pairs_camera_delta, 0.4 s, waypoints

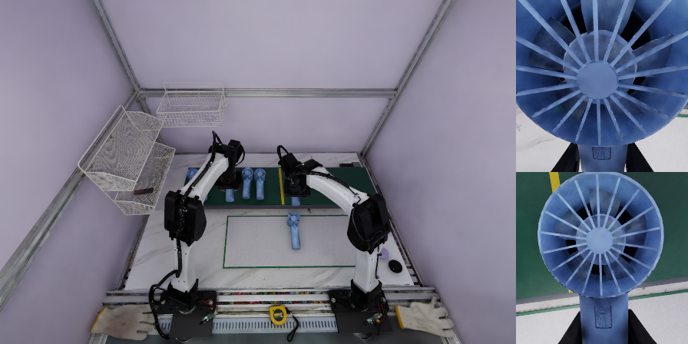R 162 92 920, 8 37 93, 99 3 -10, 34. L -119 72 902, -4 55 83, 100 -1 6, 34. Camera 894, 1 -63 -78

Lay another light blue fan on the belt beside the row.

R: position x=-40 y=-35 z=+9 rotation rx=+2.0 ry=-1.8 rz=-1.1 grip=-13 | L: position x=-40 y=-34 z=+20 rotation rx=+1.4 ry=+2.6 rz=+0.7 grip=-14
